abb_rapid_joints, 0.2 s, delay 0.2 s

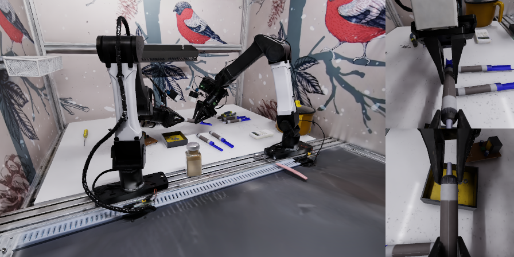R joints 27 106 66 -30 -44 -62, 290 -25 85, -10 74 -66, 99 13 0, 18. L joints -20 96 33 29 57 37, 279 54 105, 13 -94 -32, -99 -10 -10, 19. Camera -511 336 390, 85 -37 -37, -40 -92 0
T_ROB_R: MoveAbsJ [27.1,106.2,65.6,-29.8,-43.7,-62.1], vmax, fine, tool0;
T_ROB_R: g_MoveTo 17.9;
T_ROB_L: MoveAbsJ [-19.5,95.8,33.1,28.6,57.2,36.6], vmax, fine, tool0;
T_ROB_L: g_MoveTo 18.8;

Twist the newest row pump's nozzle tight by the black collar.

T_ROB_R: MoveAbsJ [27.1,106.2,65.8,-29.9,-44.2,-62.4], vmax, fine, tool0;
T_ROB_R: g_MoveTo 0.0;
T_ROB_L: MoveAbsJ [-19.4,95.9,32.6,29.7,57.1,59.9], vmax, fine, tool0;
T_ROB_L: g_MoveTo 5.1;
